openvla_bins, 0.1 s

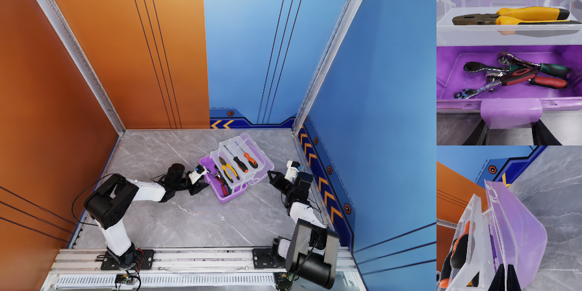R 248 132 871, -41 -42 81, 64 50 58, 4. L -68 182 925, 78 2 62, 45 67 -59, 46. Camera 883, 0 -65 -76

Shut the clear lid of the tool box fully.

124 127 123 136 134 117 0 128 128 128 129 129 127 104
